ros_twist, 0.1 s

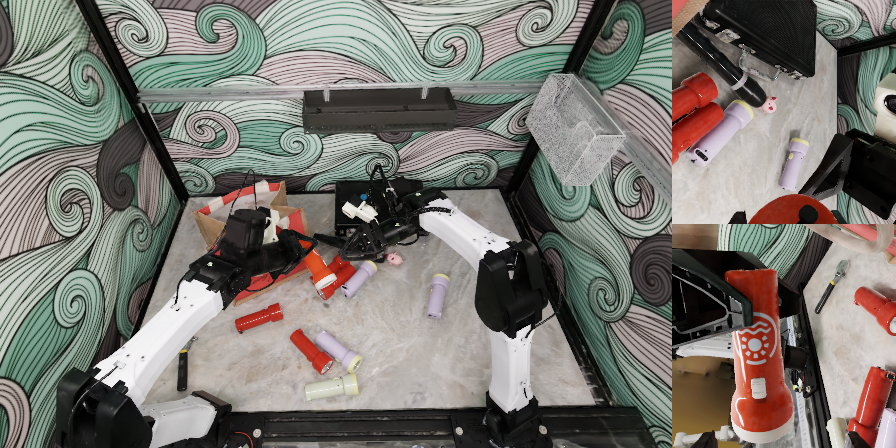R 307 18 238, -35 91 -23, 41 -7 -91, 59. L 318 101 249, 58 -64 -51, 5 -60 80, 36. Camera -161 25 879, 66 2 -75, -1 -100 -3

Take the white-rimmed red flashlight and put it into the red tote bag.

right_twist: {linear: {x: 0.024, y: -0.118, z: -0.036}, angular: {x: -0.52, y: 0.11, z: -0.09}}
right_gripper: {position: 0.060}
left_twist: {linear: {x: 0.004, y: 0.087, z: 0.042}, angular: {x: 0.51, y: 0.29, z: 0.26}}
left_gripper: {position: 0.018}
